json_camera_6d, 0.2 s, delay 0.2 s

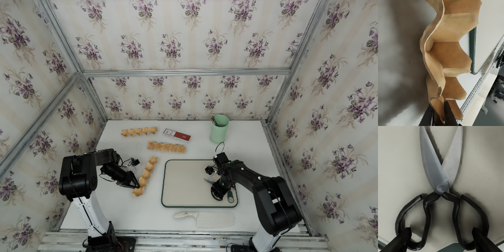R 167 324 904, -4 63 78, 71 -53 47, 75. L -269 313 916, 68 64 36, 66 -31 -69, 10. Camera 916, -2 -67 -74
{"right": {"position": [0.167, 0.324, 0.904], "rotation": [-0.705, -0.569, 0.423, 0.708, -0.529, 0.468], "gripper": 0.075}, "left": {"position": [-0.269, 0.313, 0.916], "rotation": [0.328, -0.702, 0.632, 0.661, -0.307, -0.685], "gripper": 0.010}}

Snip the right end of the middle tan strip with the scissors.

{"right": {"position": [0.167, 0.324, 0.904], "rotation": [-0.705, -0.569, 0.423, 0.708, -0.530, 0.468], "gripper": 0.074}, "left": {"position": [-0.268, 0.311, 0.914], "rotation": [0.326, -0.704, 0.632, 0.660, -0.309, -0.685], "gripper": 0.025}}
